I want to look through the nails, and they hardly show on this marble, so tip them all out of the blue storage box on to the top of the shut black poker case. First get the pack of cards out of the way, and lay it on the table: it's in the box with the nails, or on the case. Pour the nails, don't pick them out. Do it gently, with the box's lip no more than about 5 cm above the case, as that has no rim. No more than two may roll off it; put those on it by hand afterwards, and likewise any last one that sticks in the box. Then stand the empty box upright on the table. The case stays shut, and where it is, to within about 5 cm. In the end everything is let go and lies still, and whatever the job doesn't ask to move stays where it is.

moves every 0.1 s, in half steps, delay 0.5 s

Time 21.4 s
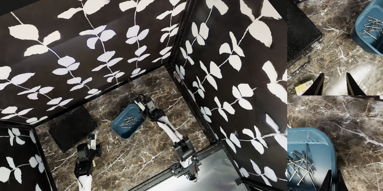C576 R500831311450582527566516574007 L435817255516581556599486492042

R457528435491474494494 L547510535501520494500
R461536444491478494494 L543514528501518494500
R465542447489478493494 L541518526499518494500
R466550449488480491494 L538518523499516494500
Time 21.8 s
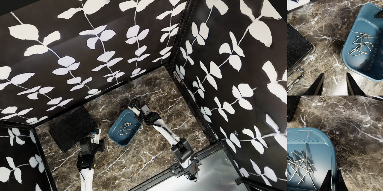C576 R491831303446582520555516582007 L441817264524579557597485481042

R478550460488486491494 L529512515501514496500
R494558472488492491494 L523514507500510498500
R502562480488494491494 L518516502500508498500
R504566482490496491494 L516520502
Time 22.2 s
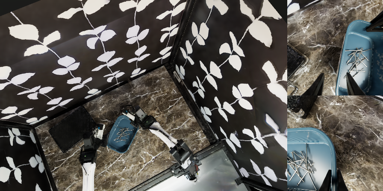C576 R483830295443581514543515589007 L447818271530577556595483472042

R506572483488496489494 L514526501
R508574481488498489494 L515532497
R509576477488498489494 L515538495497504497500
R510576476488498489494 L516540493495504497500
